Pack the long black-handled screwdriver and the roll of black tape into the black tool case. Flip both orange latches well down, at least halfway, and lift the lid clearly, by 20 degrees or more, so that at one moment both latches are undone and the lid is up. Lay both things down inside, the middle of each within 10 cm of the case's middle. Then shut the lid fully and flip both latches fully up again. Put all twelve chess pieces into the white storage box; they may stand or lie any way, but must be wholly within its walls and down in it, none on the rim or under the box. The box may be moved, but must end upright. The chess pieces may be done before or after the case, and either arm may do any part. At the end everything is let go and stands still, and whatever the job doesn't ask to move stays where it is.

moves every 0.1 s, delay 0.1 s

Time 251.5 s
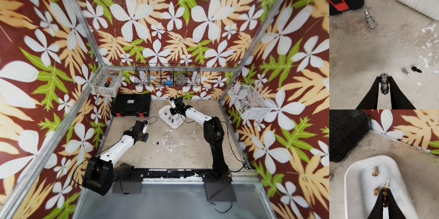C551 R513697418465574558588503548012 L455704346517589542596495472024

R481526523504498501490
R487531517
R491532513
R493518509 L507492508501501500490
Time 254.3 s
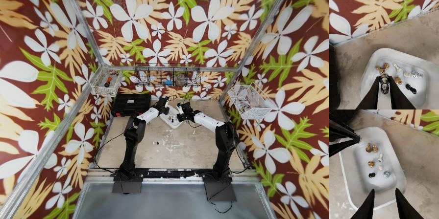C551 R534696394474583550591504541045 L500699413533571562590494458024

R535494470497506498500 L518535519502503500490
R536497468496506498500 L513536514
R536498467495506498500 L511533512
R536500466495506498500 L509518508503502499490
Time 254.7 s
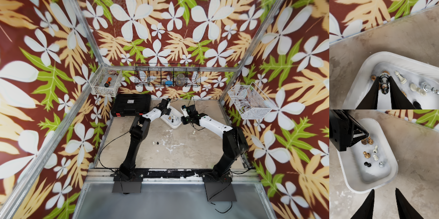C551 R543695386477584549593504537045 L504708419535570563590494456024

R536502465494505497500 L505518501
R535505464494505497500 L503515498499502501518
R534507464493505497500 L503509498500502501518
R534510463493505497500 L503507498500502501515
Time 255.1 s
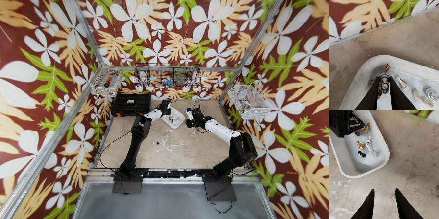C551 R553696377481586547594503533045 L505711420535569563590495456040

R533511464493504497500 L503508497
R533513464494504497500 L502495496498500501500
R532514465494503498500 L500481494496499501500
R527514468494503498500 L497467492495497502506
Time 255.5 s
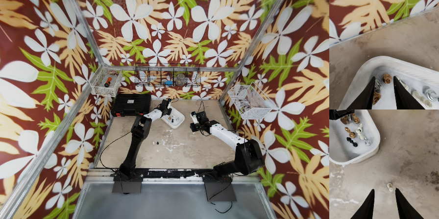C551 R562699369485588545596502528045 L506710419535571561589495455041

R523513472494502498500 L494452492495496502506
R516511477495501498500 L492453492496496501500
R512508481496501499500 L481459484495494501500
R508505485497500499500 L470466477495493501500
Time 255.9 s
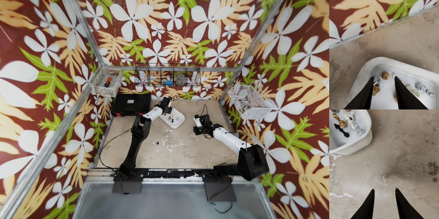C551 R566701365486589543596502527045 L505704418533574558590495456045

R506504488497500500500 L461473472495492501500
R506504489497500500500 L456479470495492501500
R506504488497501500500 L453484473495491502500
R506504488497501499500 L453485475495491502500
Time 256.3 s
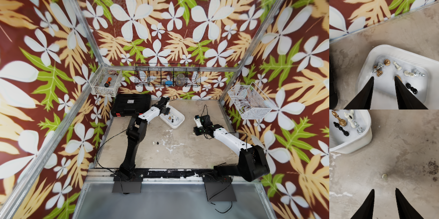C551 R566701365486589543596502527045 L496700409529578555591494460045

R505503490 L455486474495491502500
R503502494 L455486473495491501500
R502502497 L455486472495491501500
R501502498 L455486472495491501500
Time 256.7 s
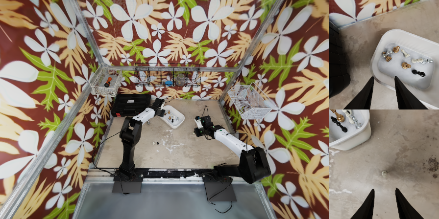C551 R567702362487590541596502527045 L484700401524582552594494465045

L456488471495492501500
L456491470494492501500
L457494470494493502500
L459497470494493502500
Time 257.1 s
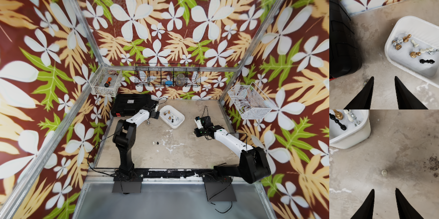C551 R567702362487591540596502527045 L472699394519585550596495472045

L470496476496495501500
L474497478496496501500
L477497481497497501500
L476497481497497501500
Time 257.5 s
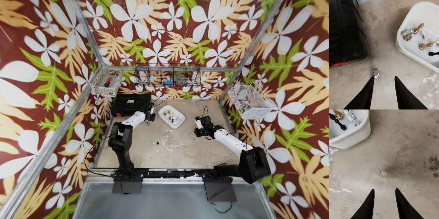C551 R567702362487591540596502527045 L465701388516587547597495477045

L478496482497497501500
L481495484498497501500
L484495486498498501500
L485496486498498500500
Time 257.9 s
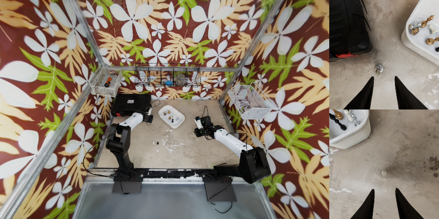C551 R567702362487591540596502527045 L460703385514588545598495479045

L486495487498498500500
L486495487498498500500
L487494488
L488494489
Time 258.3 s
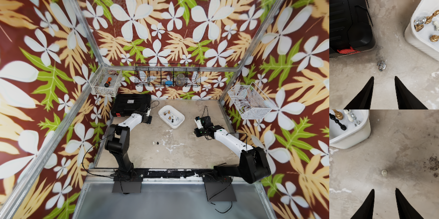C551 R567702362487591540596502527045 L458703383513589544598495480045

L490494490
L493492492
L494492493
L494491493
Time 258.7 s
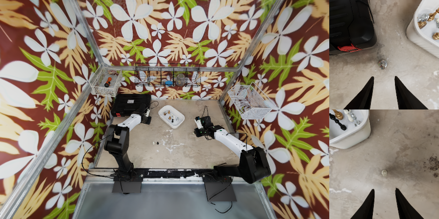C551 R567702362487591540596502527045 L457704382513589543598495480045

L494491493
L495492494
L496496495
L498502496
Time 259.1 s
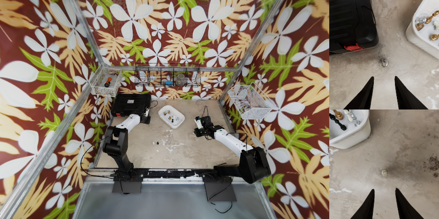C551 R567702362487591540596502527045 L456701382513588545598495481045

L499504497
L500502499
hold
hold
